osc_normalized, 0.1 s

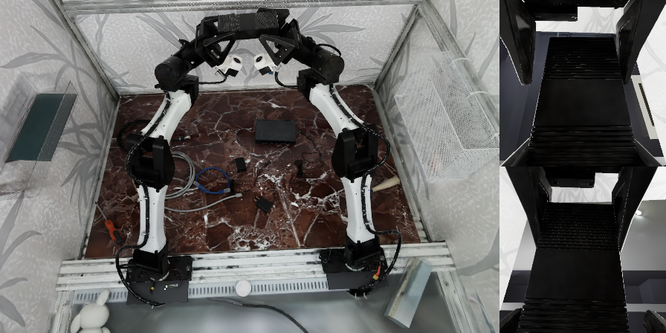R 462 -35 508, 2 83 56, -100 1 2, 92. L 467 40 503, 4 -83 56, 100 1 -4, 67. Camera -144 20 939, 47 -1 -88, -4 -100 -1

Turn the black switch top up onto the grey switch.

[0.000, 0.000, 0.000, 0.000, 0.000, 0.000, -0.99, 0.000, 0.000, 0.000, 0.000, 0.000, 0.000, 0.45]
